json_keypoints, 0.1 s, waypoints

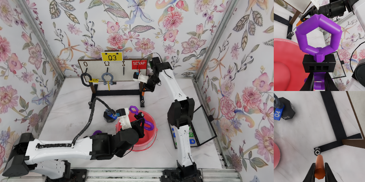R 465 -105 186, 15 46 -88, 96 -27 3, 16. L 190 -78 274, 81 -49 -32, -14 -69 71, 20. Camera -130 -55 880, 64 0 -77, 0 -100 1
{"right": {"points": [447.2, -159.4, 291.1, 447.9, -99.8, 185.4, 483.0, -109.7, 186.3]}, "left": {"points": [92.2, -19.0, 312.3, 186.9, -91.5, 288.1, 192.4, -64.0, 259.8]}}

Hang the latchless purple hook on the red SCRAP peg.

{"right": {"points": [448.5, -158.0, 276.1, 450.4, -102.3, 169.4, 469.8, -107.0, 169.2]}, "left": {"points": [92.3, -18.8, 312.3, 188.2, -84.7, 281.2, 191.1, -70.8, 267.1]}}
